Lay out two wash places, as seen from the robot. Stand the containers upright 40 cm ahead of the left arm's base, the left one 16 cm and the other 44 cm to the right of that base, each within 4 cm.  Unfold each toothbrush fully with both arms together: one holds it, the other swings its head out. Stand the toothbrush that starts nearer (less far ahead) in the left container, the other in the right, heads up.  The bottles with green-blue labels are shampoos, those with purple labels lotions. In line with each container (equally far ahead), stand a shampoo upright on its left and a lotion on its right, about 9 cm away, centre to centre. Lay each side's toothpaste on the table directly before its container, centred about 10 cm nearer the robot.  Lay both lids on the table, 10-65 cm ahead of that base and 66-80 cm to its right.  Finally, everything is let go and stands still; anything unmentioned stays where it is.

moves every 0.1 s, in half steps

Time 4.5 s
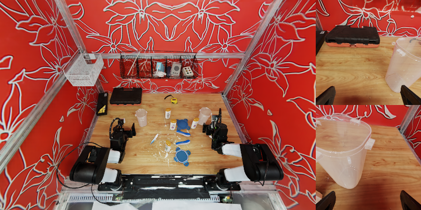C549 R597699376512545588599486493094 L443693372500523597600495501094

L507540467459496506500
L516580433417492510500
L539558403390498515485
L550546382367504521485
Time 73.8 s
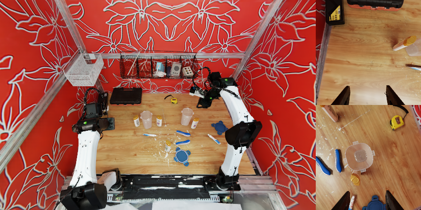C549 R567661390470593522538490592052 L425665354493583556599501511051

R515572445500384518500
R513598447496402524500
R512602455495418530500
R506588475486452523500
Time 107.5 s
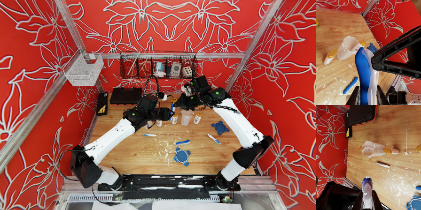C549 R525641369433569529574567510014 L520647361576548543564440453023

R502498498500500500495
R502498498500500500509
R502498498
R502498498
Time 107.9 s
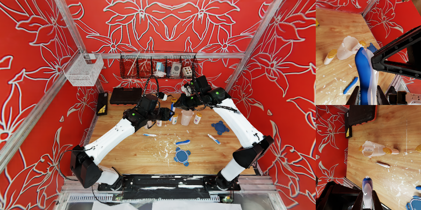C549 R525641369433569529574567510014 L520647361576548543564440453023

R502498498
R502498498
R502498498
R502498498
R502498498
R502498498
R502498498
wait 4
R500498498
R500498496
hold
hold
hold
L500498500500500500523
L500498500500500500523
L500498500500500500516
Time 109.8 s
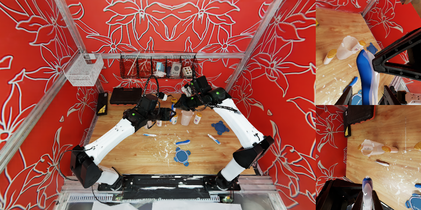C549 R525641368434570528574566509014 L520647361577548543564440453044

R497494506
R497494508
R497496508
R488486501500476518500 L505488488494520483500
R480476496497452536500 L510480475489540469500
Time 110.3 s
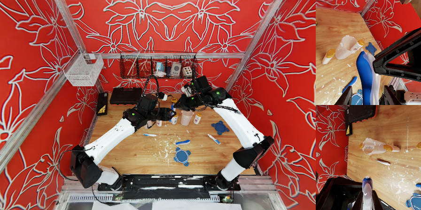C549 R525640367430567524571569512014 L520647361579546540561437452045

R480456494513442555500 L505468468483558452500
R481446490528440567500 L500466462480570442500
R477468486527440569500 L500464462480574440500
R477468488527442571500 L503464466482574438500
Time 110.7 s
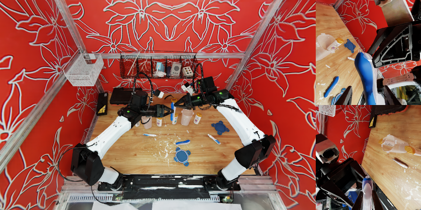C549 R524637367410544509544585530014 L519642360596525515529420447045

R481468492528446567500 L505466464485570444500
R487476491524450563500 L500466462489564449500
R493488493516462546500 L497480470488548463500
R494500495505474531500 L494494477486532477500
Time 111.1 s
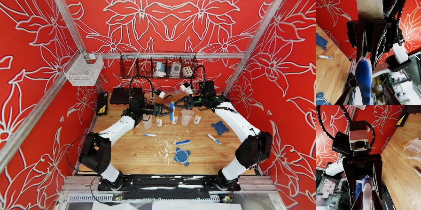C549 R522636367402518493514589544014 L520640358599501489496412453045

R496506502498486516500 L495508489487516491492
R497520508493496505500 L498518500490504501492
R499522510492500499500 L498520504492500503488
R499522510492500499500 L497524506492500503492
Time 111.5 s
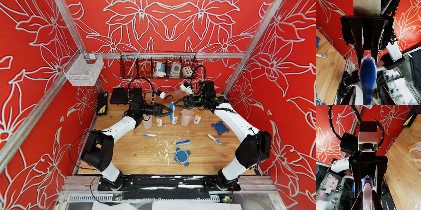C549 R522635366402514490508589545014 L520640356599498485492411456033

R499520510492500499500 L498522504494500503484
R499520510492500499500 L498522504494500503484
R499520510492500499500 L498522504494500503484
R499522510492500499500 L498522504494500503488
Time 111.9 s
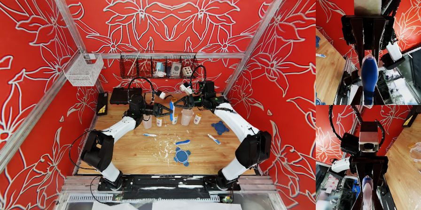C549 R522635366402514490508589545014 L520640356599498485492411456014

R499520510492500499500 L498520504494500503490
R499518508494500497500 L500518504496500504490
R501512506 L500512502496500502494
R502506504 L500506500498502502494
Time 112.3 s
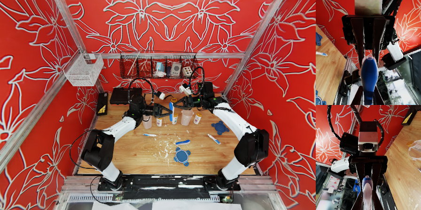C549 R522638367402514489508590542014 L520642357599499486494409458013

L500502500500502500494
hold
R502496500
R502494500 L500496498
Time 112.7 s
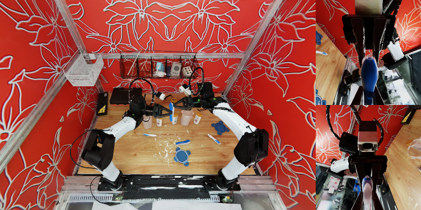C549 R522639367402515489509591541014 L520643357599499486494409459013

R502494502 L500496500
R500494502 L500494500
R500494502 L500496500
R500494502 L500496500
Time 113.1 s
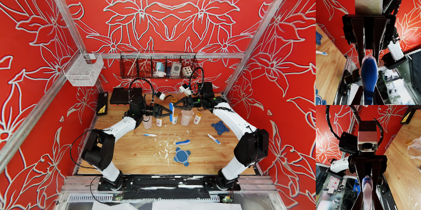C549 R522638367402515489509591541014 L520643357599499486494409459013

R500494502 L500496500
R500496502 L500496500
R500496500
R500496500
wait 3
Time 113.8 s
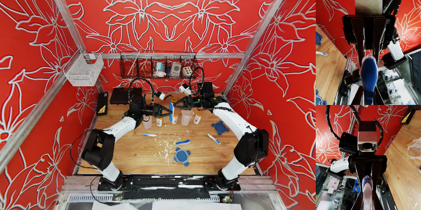C549 R522638367402515489509591541014 L520643357599499486493409458013

hold
R507466511511514511505 L493476509501484486505
R514436519520528518500 L486452521503466472500
R526436527518544524500 L477446530500448460500
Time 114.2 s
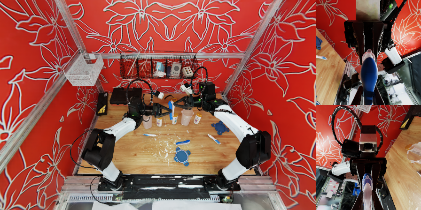C549 R523636369401512497509590543013 L519641360600494494492410458013

R533434533513554527500 L466442537495436451500
R535448534505560527500 L462454545485428450500
R539458536501564526500 L459466552479424452500
R543468536500566524500 L456476556476420454500
